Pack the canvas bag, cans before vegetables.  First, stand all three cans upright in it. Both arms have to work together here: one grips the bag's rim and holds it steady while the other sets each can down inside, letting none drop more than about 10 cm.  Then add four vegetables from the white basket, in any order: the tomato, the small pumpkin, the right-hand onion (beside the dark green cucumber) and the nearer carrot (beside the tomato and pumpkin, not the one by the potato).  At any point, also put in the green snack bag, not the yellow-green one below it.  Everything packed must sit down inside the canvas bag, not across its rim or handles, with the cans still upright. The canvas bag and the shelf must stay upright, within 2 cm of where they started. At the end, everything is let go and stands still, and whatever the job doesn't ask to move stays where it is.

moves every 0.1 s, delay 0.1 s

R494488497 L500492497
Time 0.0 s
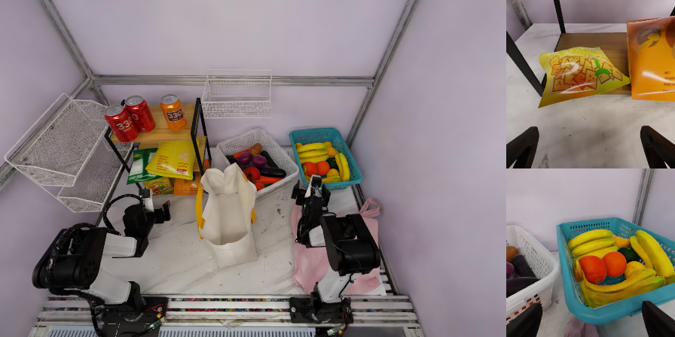C551 R560690382521513597598500479094 L401708368492543590600503507093

R489477494 L500484494
R480454489 L500467489
R473436486 L500456485
R466436487498501500500 L502446481
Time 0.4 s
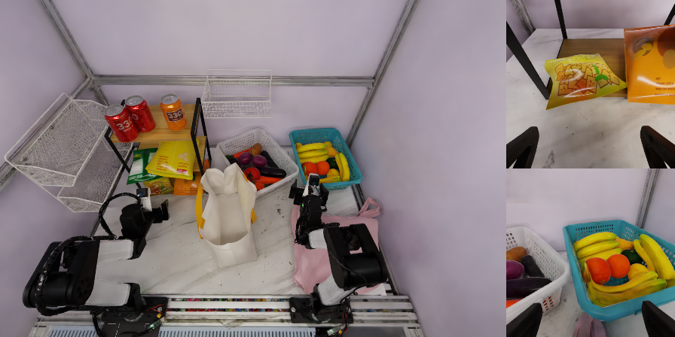C551 R555683380518514597598499482094 L401701366492541591600503507093

R464445489492501499500 L503443479496500500500
R466469492480497497494 L507439482494501499500
R468487492470494494494 L511441483492503499500
R467498493465491493488 L517444488490505499500
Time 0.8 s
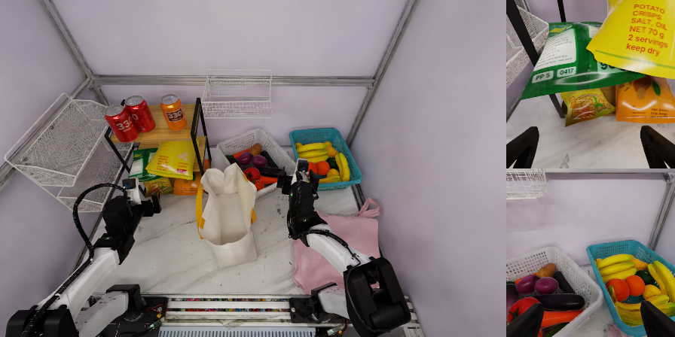C551 R540662379511516598599499489090 L402676362492534594600503507093

R462503490463489493488 L521445492490506499500
R459508489462487493488 L523443496491507499495
R459514488461486493488 L523440498492507499495
R462515486463486493488 L523440499493506499494
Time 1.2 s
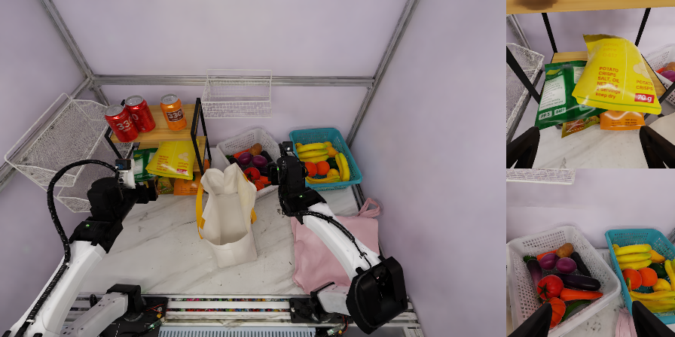C551 R526655380501543590600492503072 L409652362500537593600503499090

R464511484465487494488 L523439499494507499500
R467508483468488494488 L522440498495506499500
R469505483471489495488 L520442498495505499500
R474505482473490495488 L519447497495505499500
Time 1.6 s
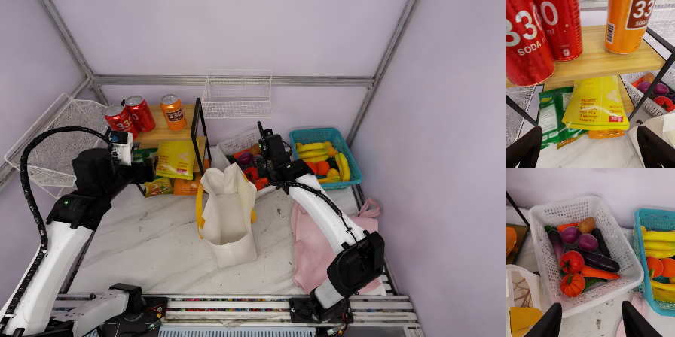C551 R513655381492568573597490520054 L417629364508538592600502491086

R476504481474490495488 L517451497495505499500
R480505482476491496488 L514459501495505500495
R482506482478492496490 L514463505496505500495
R484510482481493495492 L513473514495504500500
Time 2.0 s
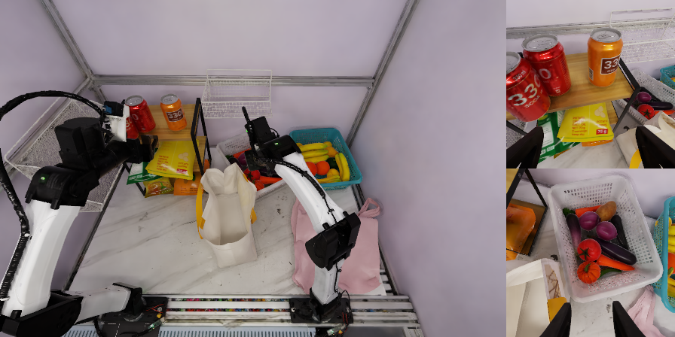C551 R504653381488581557595493531037 L422610366513538591599501485083

R483510483484494495495 L514479522496504500500
R478515486489495497500 L512489535496503500500
R473518490493497498500 L510497545496503500500
R475519493495499499500 L508502549499502500500
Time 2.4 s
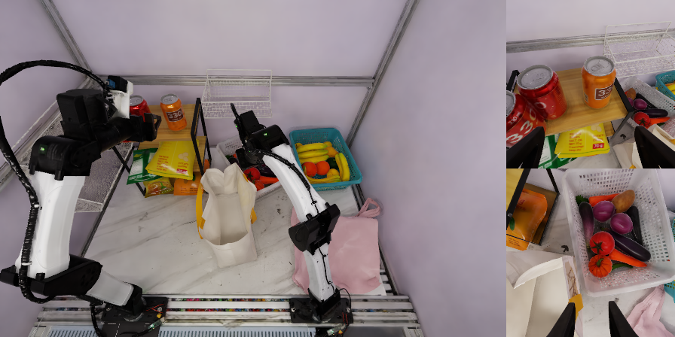C551 R496656380486587547593495537031 L426601377515540590599500483082

R476516499 L506504548502502500500
R486508501 L502502536504501500500
R495501501 L500492528508501499500
R500497498 L499483516509501499500
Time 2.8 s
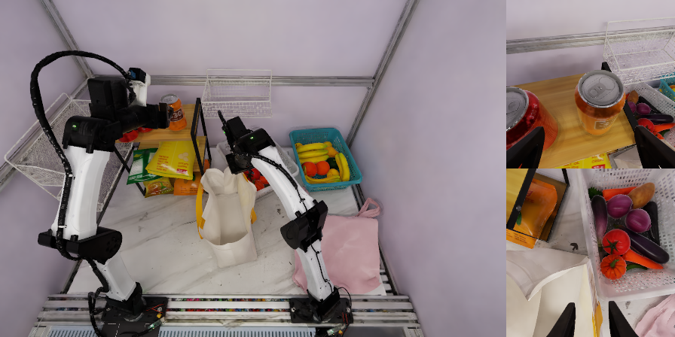C551 R489661380486589543592496539031 L429607392516544588598500482082

R502497497 L499479508509501499500
R502497497 L498482505508501499500
R502497497 L499486503506501500500
R502497497 L498488503505501500500
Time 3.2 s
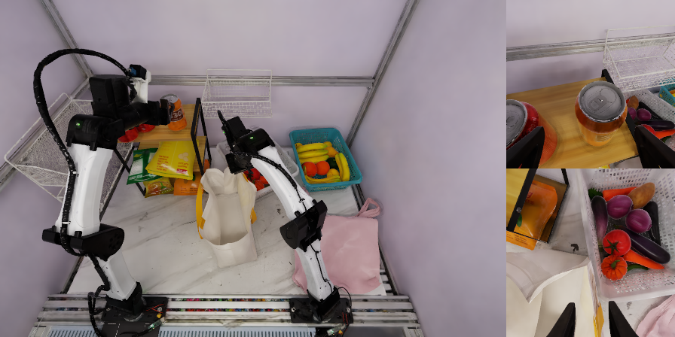C551 R488661380486589543592496538031 L429605394517540590598500482082

R502497498 L498489502505501500500
R501498499 L498490502504500500500
L499493501503500500500
L500496500
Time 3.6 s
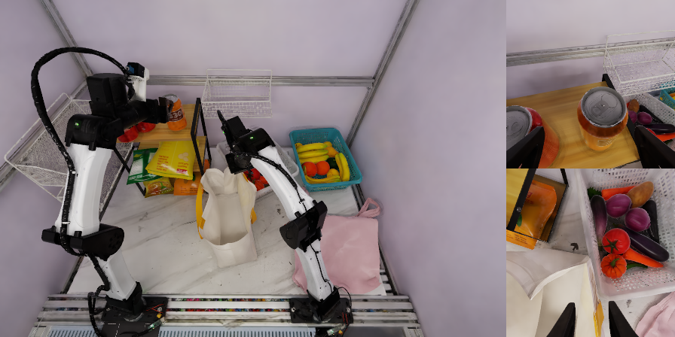C551 R489661379486589544593496538031 L429603395517538591598500482082

L500498500
hold
hold
hold
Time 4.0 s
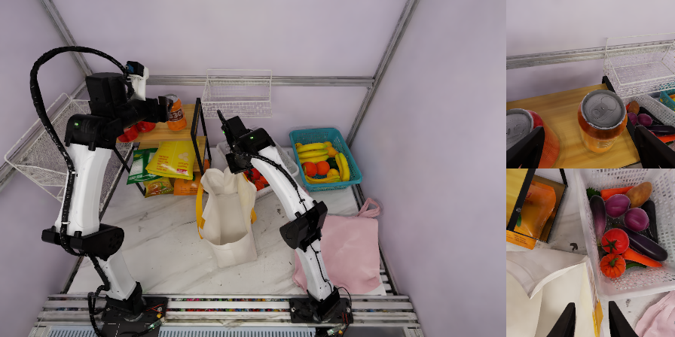C551 R489660379487589544593496537031 L429603395517536592598501481082

R500502501 L507508503498500500500
R500503501 L514516506496500500500
R501504502 L516521514496500500500
R501505502499500501500 L516527522496500500500
R502506503499500501495 L512529528496499501500
R502505504498499502495 L509527529496498500500
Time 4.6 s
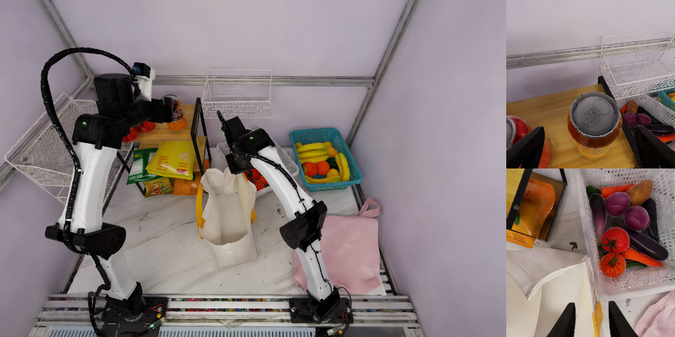C551 R489661379487589543593495537030 L432606398519537591598501480082

R501505505498499502495 L507518520498498500500
R500507505498499502500 L505507509
R500512507497499501500 L503497501
R499516508497499500500 L502497499
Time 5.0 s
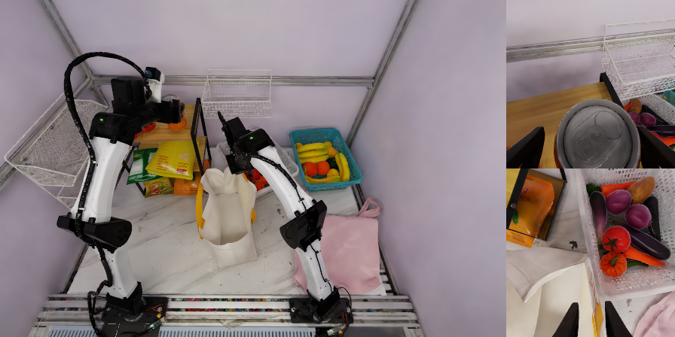C551 R489663379487590542593496537024 L433612405518540590598501480082

R498516507497499500500 L502499498
R498514507 L502499498
R498511506498499501500 L502500498
R499513506 L501500498
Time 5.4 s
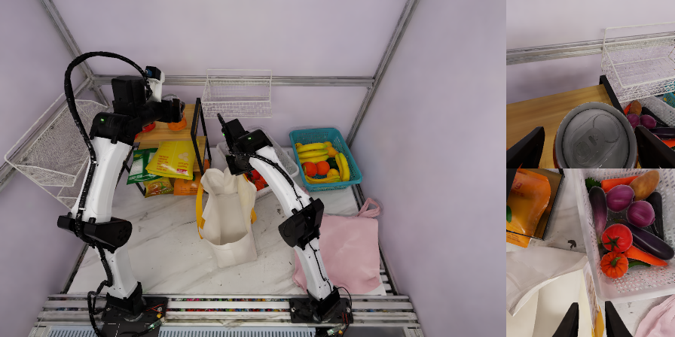C551 R489666380488591540593496537024 L434612405518539590598501480082

R499514506497499500500
R499515506497499500500 L499500498
R499514506497498500500
R500509505
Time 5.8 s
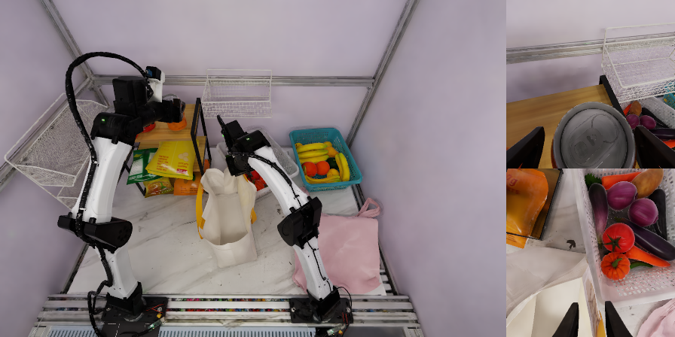C551 R489669381489592538593496537024 L434612405517540590598501481082

R500504504 L500498498
R500503504 L500498498
R500502503 L500498498
R500502503 L500498498
R500502503 L500498498
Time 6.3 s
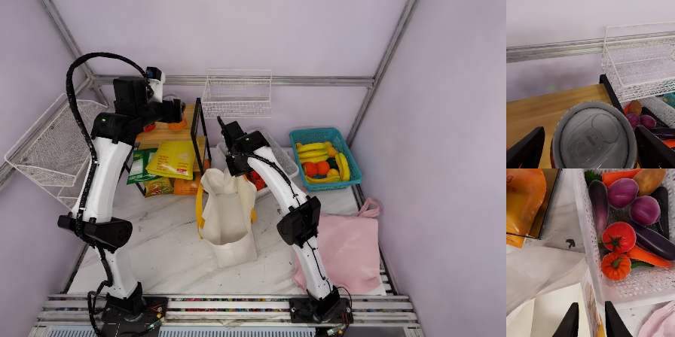C551 R489670382489592537593496537024 L434612405517540590598500481082

R500502503 L500499498
R499502502
R498502501
hold
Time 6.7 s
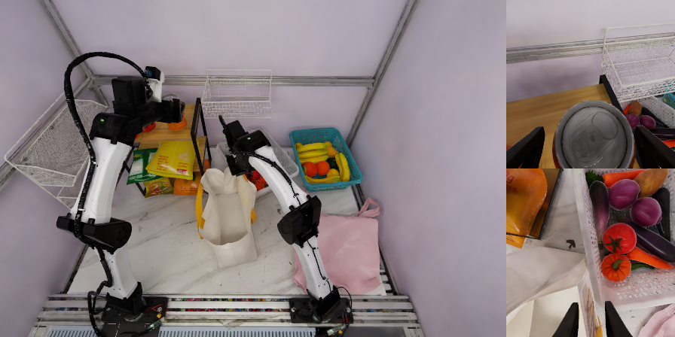C551 R489671382488592537592497538024 L434611404517539590598500481082

L501502501
L501502501
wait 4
R500501499500501499494 L500501501499500500494
R501501499500501499494 L500501501499500500494
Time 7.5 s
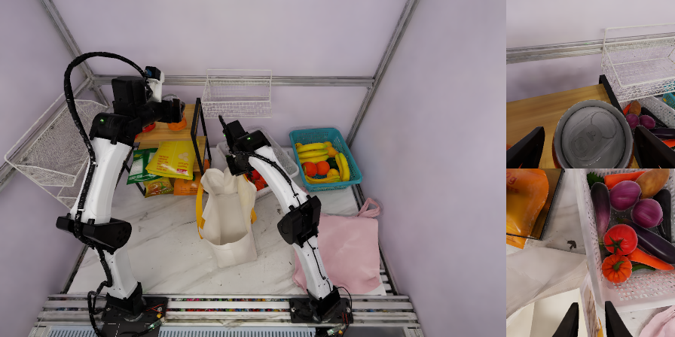C551 R489671383487592537592497539023 L434611404517539590598500481081

R501501500500501499488 L500501501499500500488
R502501501500501499490 L500503503499500500488
R502500500500501500492 L501507504498500500488
R502499500500501500495 L500507504498500501488
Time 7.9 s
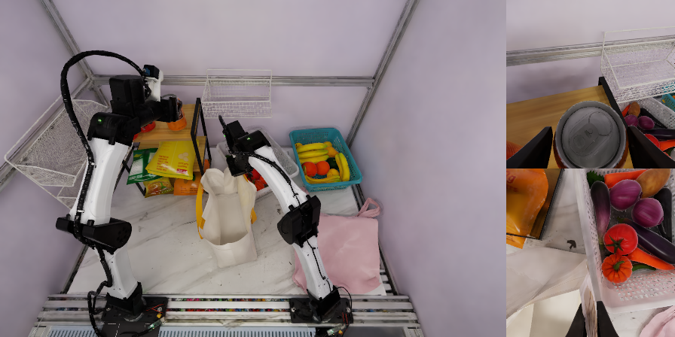C551 R489671383488592537592497539007 L434610403517538591598500481067

R501499500500501500495 L500507504498500501488
R501498500 L500507504498500500494
R501498499 L500507503498500500494
R500498499 L500507502498500500494
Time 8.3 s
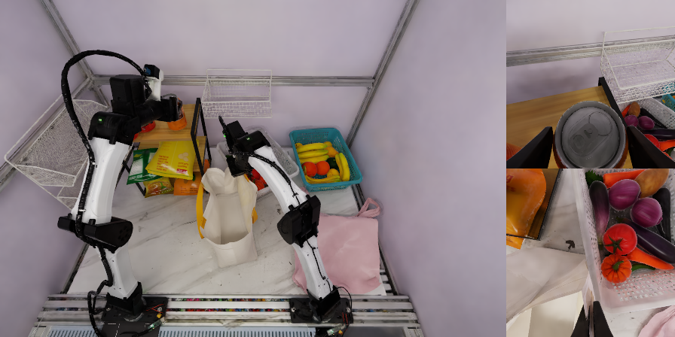C551 R489672383488592537592496538003 L434610404517538591598500481066

R500498499500500501504 L501507502499500500504
R500498499 L500507502
R500498499 L500503500
R499498498 L499500495499500500500
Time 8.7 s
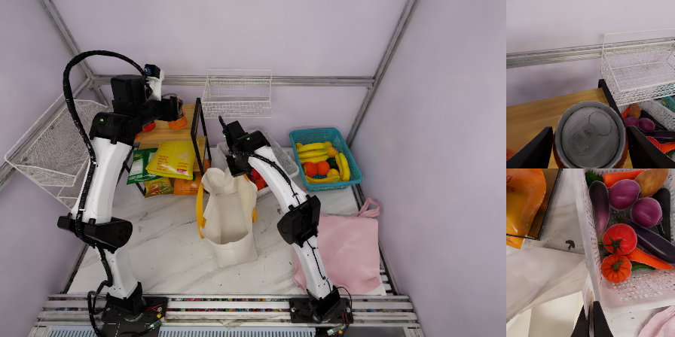C551 R489672383488592537592496538003 L434610405517537591598500481066

R499498498 L498495492
R499498498 L498491489501500500500
L496488482
L495486476500500500500
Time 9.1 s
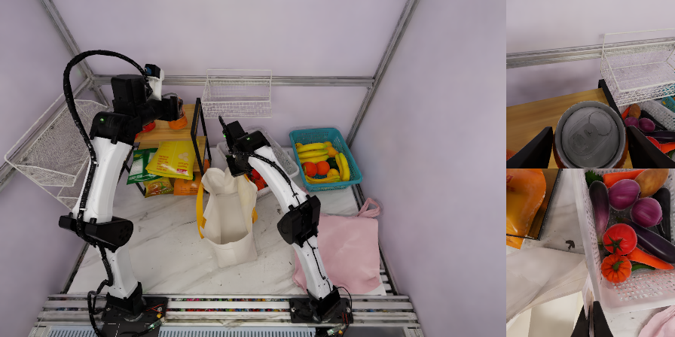C551 R489672383488592537592496538003 L434610405517537591598500481066

L492484460498500500500
L489483446497500501500
L486482427
L486480416
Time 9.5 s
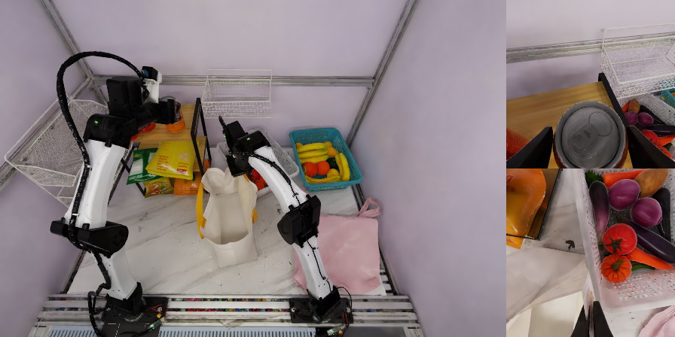C551 R489672383488592537592496538003 L433610398517540590598501481066

L495483419501498499500
L505486429502496498500
L522496444502492496500
L532500454504488495500
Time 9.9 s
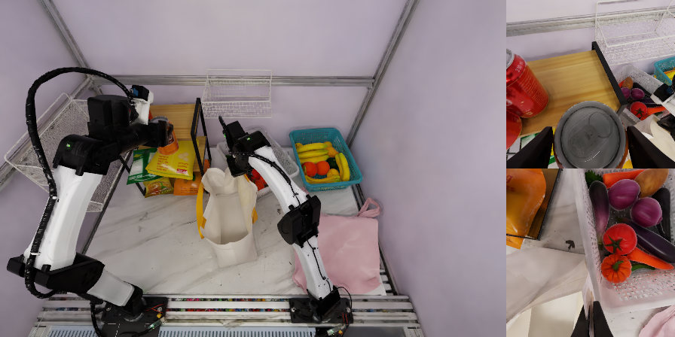C551 R489672383488592537592496538003 L434613375517549585598502480066

L538499459506484493500
L537495461508479491500
L533492463509475489500
L531496466509472489500
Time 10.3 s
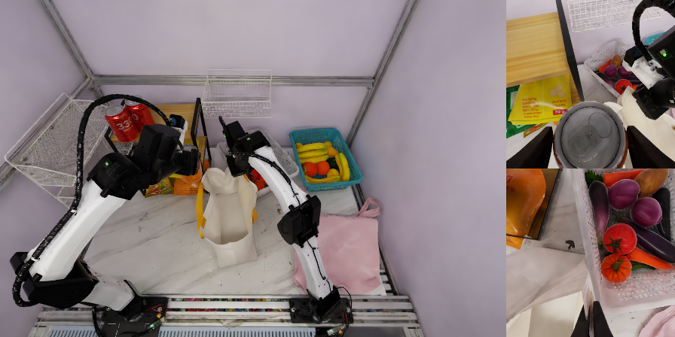C551 R489672383488592537592496538003 L455625359513557581598503482066

L530507473506471490500
L528513476505472490500
L516518483507476490500
L505522488510480490500
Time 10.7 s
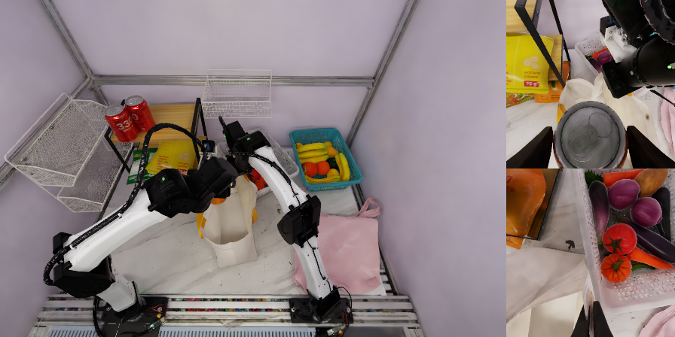C551 R489671383488592537592496538003 L474637348501561579600502498066

L496530496512484492500
L497536503513488492500
L499532509515491489500
L504525511516493487500
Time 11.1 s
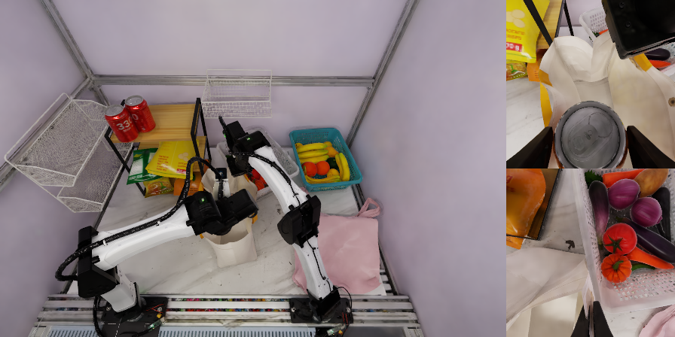C551 R489671383488592537592496538003 L476662344489564576599507508066

L504513523517494486500
L503507533517495486500
L501504544516495488500
L497506551515495491500
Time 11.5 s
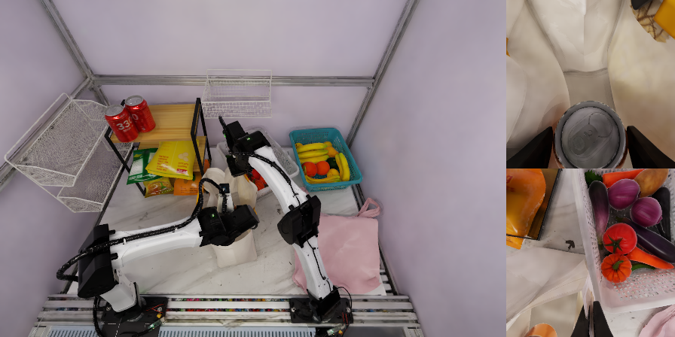C551 R489671383488592537592496538003 L478680347492563577600502510066

L499504548513497493500
L502504541511499494500
L504497533510500494500
L503492529510500494500
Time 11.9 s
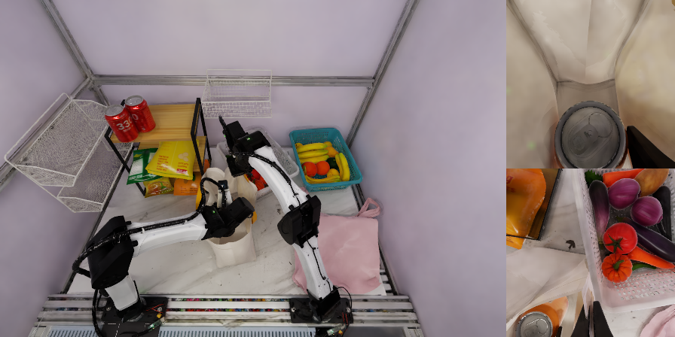C551 R489671383488592537593497537003 L476691359490560579599500512066

L503490527510499494500
L501494525508499496500
L499494519506499497500
L498494512504499498500
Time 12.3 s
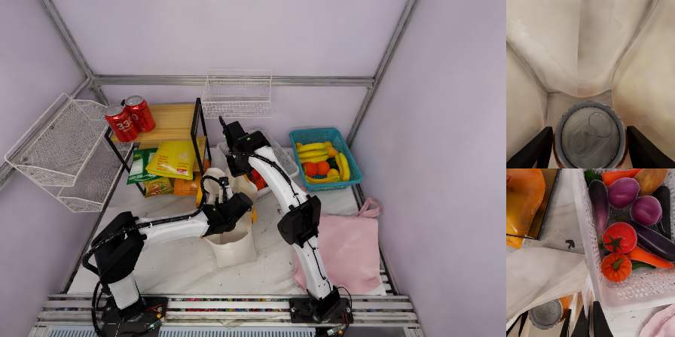C551 R489672383489592537593497537003 L477692366493556582599495512066

L497494506503499499500
L497494504
L496494504
L496494504
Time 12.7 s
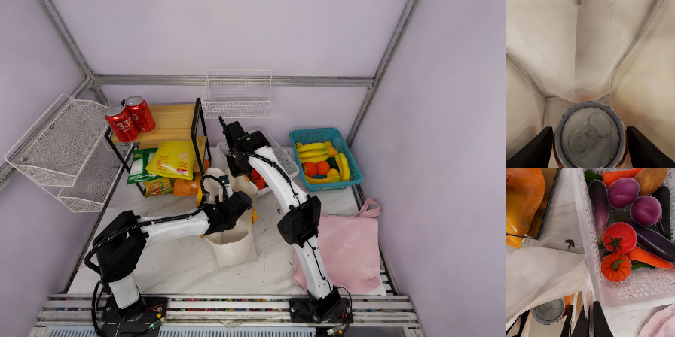C551 R489672382489592537593496538003 L477692367494556583599494512066

L496494504
L496494503
L497494502
L498494501
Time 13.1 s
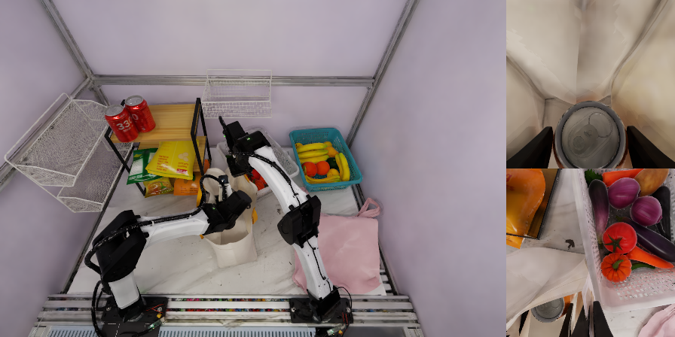C551 R489672382489592537592496538003 L477692368494555583599493512066

L498494501
L498495500
L498495500
L498495500
L498495500
L498495500
L499495500
L499495500
L499495500
L499495500
L499495500
L500496501
L500496501
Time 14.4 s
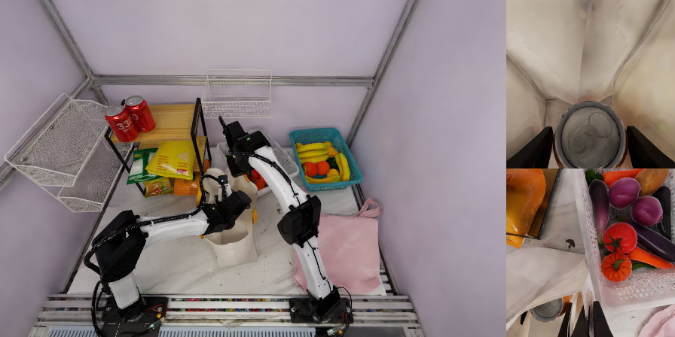C551 R489672382488592536592497538003 L476692368493555583599494512066

L501496501
L501496501
L501496501
L501497501
L501497501
L501498501
L501498501
L501498501
L501498501
L501498501
L501499501
L502499501
L501499501
L501499501
L501499501501500500514
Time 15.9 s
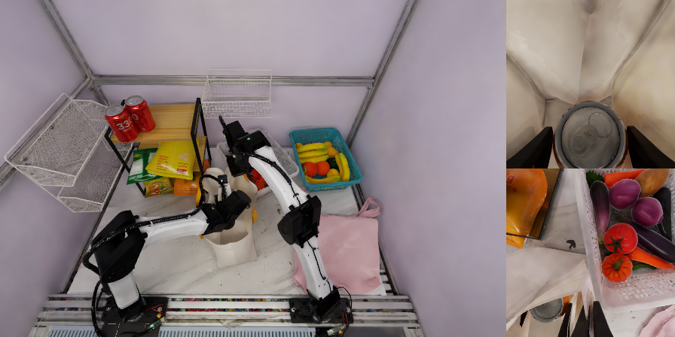C551 R489671382488592537592497538003 L476692368493555583599494513066

L501499501501500500509
L501501500500501500505
L501510498496502502500
L501516496494502504500
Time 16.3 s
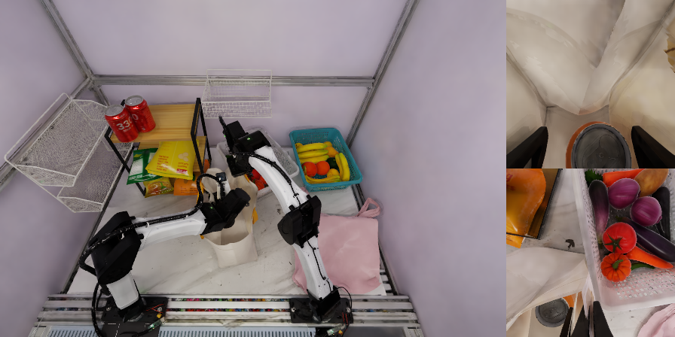C551 R489671382489592537592496538003 L476687369493550586598489514076

L501516496494502504500
L501516496495502504500
L501516496495502503500
L502515497496502502500
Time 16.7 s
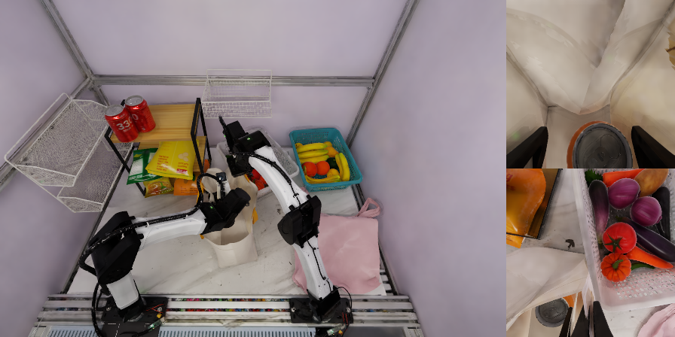C551 R489671382489592537592496538003 L476687369492551586599491514076

L503501487497502502500
L504487477497502501500
L505469460497501501500
L505450445
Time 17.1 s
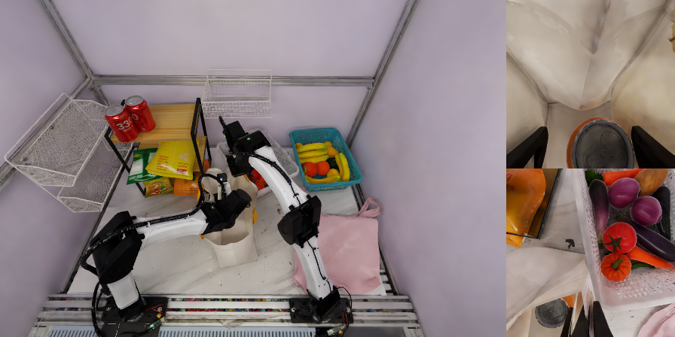C551 R489671382489592537592496538003 L477688367492554584599493513076

L501431445
L492420453503496499500
L477417469503494501500
L467418480502494503500
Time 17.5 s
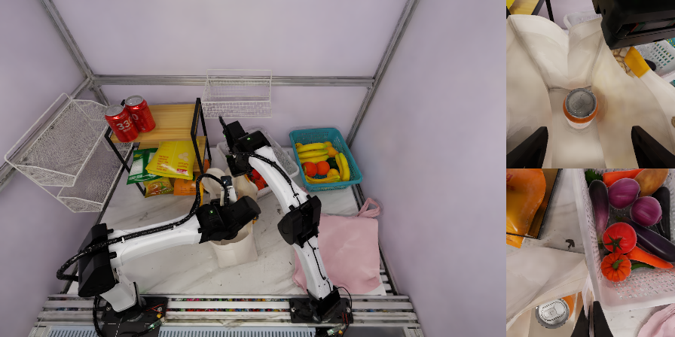C551 R489671382489592537592496538003 L483669351499555583599491508076

L451425491502495505500
L440430497502497506500
L425440503502498507500
L420445508501500507500
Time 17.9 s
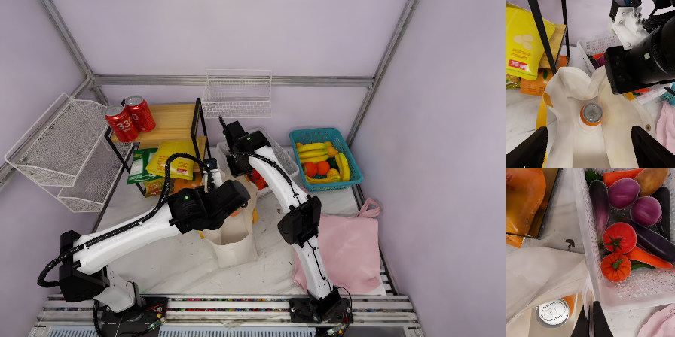C551 R489671382489592537592496538003 L473645349496554584599490511076

L422451509501503506500
L426452509500506506500
L431454509500508505500
L434454509500509505500
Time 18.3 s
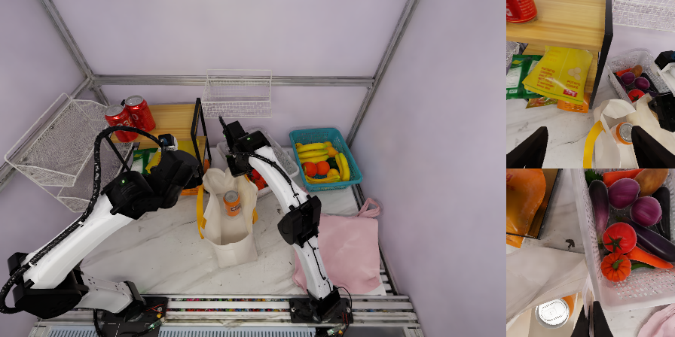C551 R489671382489592537592496538003 L445629355490553584599494515076

L438455508500511505500
L440456508500512505500
L444457508500513505504
L448460510500514505500
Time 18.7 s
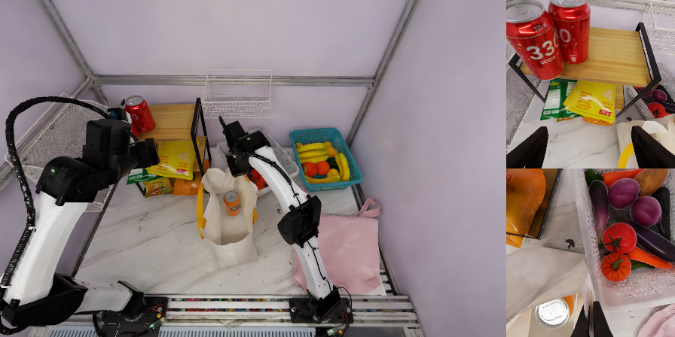C551 R489671382489592537592496538003 L419614359488552585599496516076

L462471512498514504500
L472480512497514504500
L486490513499514503500
L492494514501512502500
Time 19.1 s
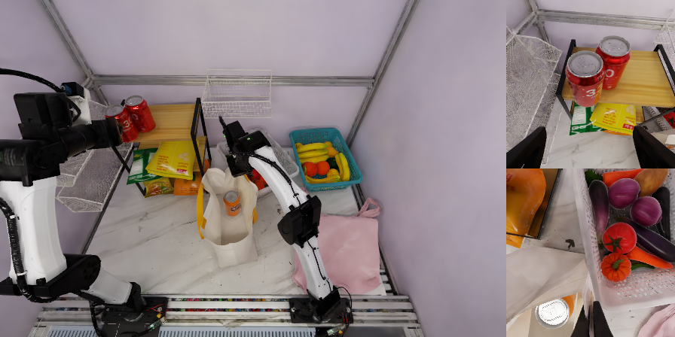C551 R489671382489592537592496538003 L400603364489551585599500513079

L496498519503510501500
L496493528506507501500
L496491530508505501500
L496487531510504501500
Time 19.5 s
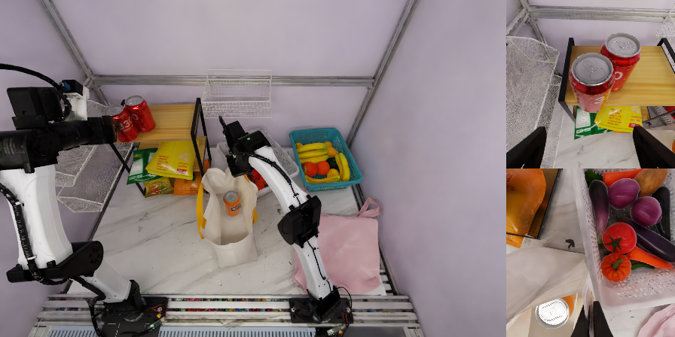C551 R489671382489592537592496538003 L396606370494555583600501507079

L498484521510503501500
L500481513510503501500
L502481508509502501500
L502481506509502501500
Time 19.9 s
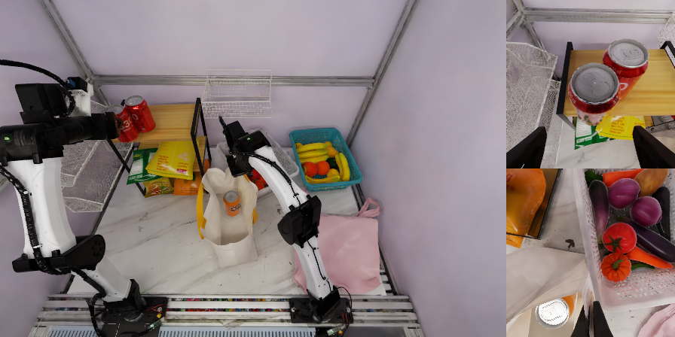C551 R489671382489592537592496538003 L395607375496554584600501505079

L501482506509501500500
L501484506508501500500
L501486505507501500500
L501490502505501500500
